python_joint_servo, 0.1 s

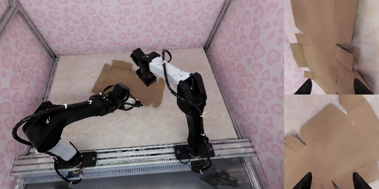R joints 32 119 104 -61 11 87, 402 -84 115, 29 -3 -96, -80 -56 -22, 61. L joints -46 94 51 -10 -20 70, 318 56 80, 64 -17 -75, -71 26 -66, 62. Camera -128 -24 857, 50 -3 -86, -7 -100 0
right.servo_j([0.559, 2.077, 1.817, -1.068, 0.184, 1.522])
right.gripper.move(0.061)
left.servo_j([-0.807, 1.634, 0.888, -0.169, -0.348, 1.227])
left.gripper.move(0.062)

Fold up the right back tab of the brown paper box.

right.servo_j([0.542, 2.097, 1.853, -1.093, 0.126, 1.547])
right.gripper.move(0.060)
left.servo_j([-0.802, 1.724, 0.834, -0.022, -0.343, 1.231])
